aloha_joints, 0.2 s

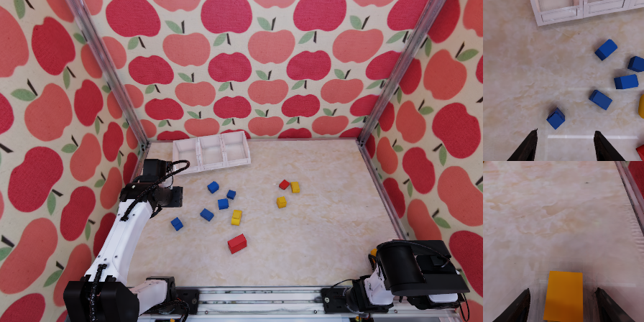R joints -92 78 20 -39 -52 -96, 128 -435 28, 79 5 -61, 2 -100 -5, 66. L joints -1 69 62 -54 0 -1, 294 301 186, 49 -1 -87, -1 -100 0, 56. Camera -126 43 883, 64 2 -77, 0 -100 -2
[-0.013, 1.199, 1.082, -0.943, -0.006, -0.017, 0.59, -1.612, 1.368, 0.351, -0.684, -0.910, -1.673, 0.70]

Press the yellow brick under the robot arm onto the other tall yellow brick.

[-0.013, 1.199, 1.082, -0.943, -0.006, -0.017, 0.60, -1.605, 1.376, 0.352, -0.673, -0.882, -1.670, 0.71]
